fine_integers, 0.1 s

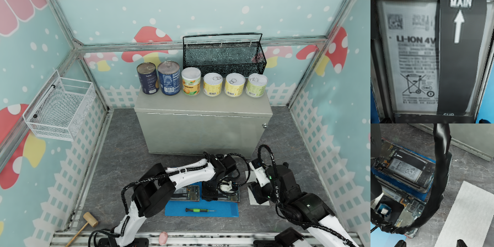R 206 -208 165, 59 27 -76, 42 -91 0, 40. L 222 -40 24, -1 3 -100, -100 6 1, 65. Camera -91 35 908, 62 3 -78, 2 -100 -3
20604,-20759,16529,-27554,-6011,-10161,4021,22151,-4019,2415,-21488,22761,480,6540

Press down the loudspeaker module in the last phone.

20619,-20782,16505,-27551,-6011,-10162,3998,22287,-3496,4964,-21448,22684,560,6123
